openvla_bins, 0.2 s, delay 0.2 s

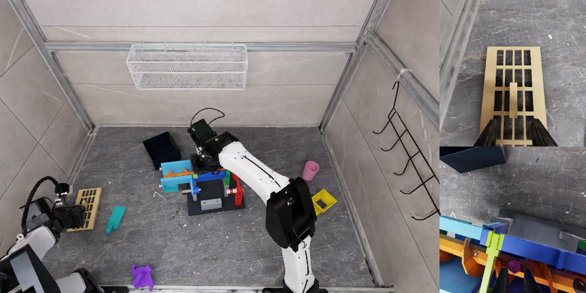R -62 72 859, -26 30 92, 93 -20 32, 16. L -510 229 868, -9 -7 99, 99 -10 8, 35. Camera 873, 0 -65 -76

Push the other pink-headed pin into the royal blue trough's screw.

143 129 127 128 128 128 40 128 128 128 128 128 128 95
